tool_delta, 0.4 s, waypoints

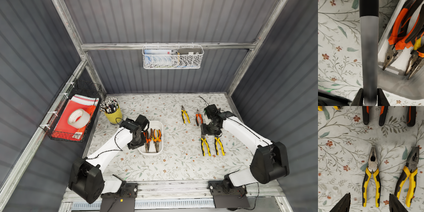R 303 770 388, 1 98 18, 100 -1 2, 51. L -136 760 305, -5 99 9, 91 1 40, 16. Camera 884, -1 78 62, 100 1 0

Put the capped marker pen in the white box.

R500500500500500500501 L506582515494503542484
